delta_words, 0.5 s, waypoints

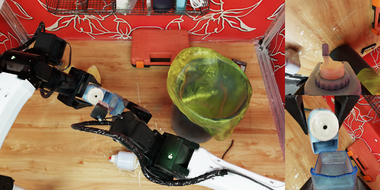R -71 569 251, -43 48 76, 55 -53 64, 53. L -164 594 317, 52 84 14, 43 -40 81, 58. Camera 838, -2 89 47, 100 2 0

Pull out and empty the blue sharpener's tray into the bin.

R left 7 down 4 away 10 tipaway 2 ccw 2 close 40 L close 41
